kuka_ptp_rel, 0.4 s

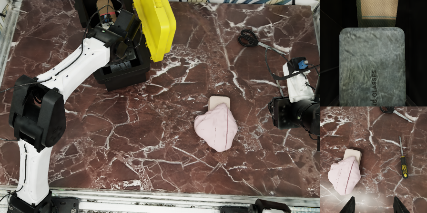R joints -7 65 72 -68 -8 -15, 268 -313 242, 50 9 -86, 17 -98 0, 52. L joints -25 129 106 -48 -19 -43, 487 133 66, 42 16 -89, 35 -94 0, 65. Camera 18 -37 891, 34 2 -94, 5 -100 -1

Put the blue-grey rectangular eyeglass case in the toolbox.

R: GRIP(51.6)
L: PTP_REL {A1 -0.28, A2 -0.15, A3 -0.54, A4 0.62, A5 -0.63, A6 -0.14}
L: GRIP(79.8)
